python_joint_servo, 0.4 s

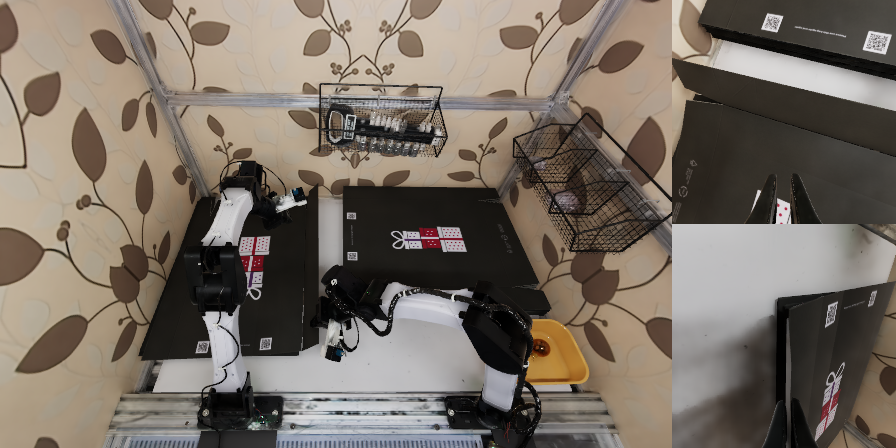R joints 58 110 72 -17 -21 -117, 200 128 78, -1 65 -76, -3 76 65, 2. L joints -1 124 116 -62 29 69, 494 219 167, 32 -48 -82, -93 -31 -18, 9. Camera -123 79 885, 64 -1 -77, -1 -100 1
right.servo_j([1.009, 1.926, 1.251, -0.297, -0.370, -2.042])
right.gripper.move(0.002)
left.servo_j([-0.009, 2.157, 2.028, -1.078, 0.510, 1.202])
left.gripper.move(0.009)

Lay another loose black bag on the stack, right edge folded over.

right.servo_j([1.012, 1.961, 1.269, -0.266, -0.386, -2.026])
right.gripper.move(0.016)
left.gripper.move(0.008)
